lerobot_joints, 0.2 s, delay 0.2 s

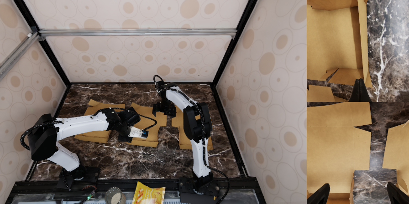R joints 29 121 101 -69 -2 30, 360 -101 84, 0 5 -100, -2 -100 -5, 93. L joints -50 86 58 -46 0 45, 198 66 95, 16 -21 -96, -98 7 -18, 0. Camera -177 -82 887, 62 5 -78, 10 -100 1
{"right_j1.pos": 29.0, "right_j2.pos": 121.1, "right_j3.pos": 101.2, "right_j4.pos": -68.7, "right_j5.pos": -1.9, "right_j6.pos": 30.0, "right_grip.pos": 99, "left_j1.pos": -50.3, "left_j2.pos": 86.0, "left_j3.pos": 57.7, "left_j4.pos": -46.5, "left_j5.pos": 0.2, "left_j6.pos": 45.1, "left_grip.pos": 0}

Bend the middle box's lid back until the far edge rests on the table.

{"right_j1.pos": 29.8, "right_j2.pos": 124.9, "right_j3.pos": 93.1, "right_j4.pos": -57.0, "right_j5.pos": -2.4, "right_j6.pos": 29.8, "right_grip.pos": 100, "left_j1.pos": -50.3, "left_j2.pos": 86.0, "left_j3.pos": 57.7, "left_j4.pos": -46.5, "left_j5.pos": 0.2, "left_j6.pos": 45.1, "left_grip.pos": 0}
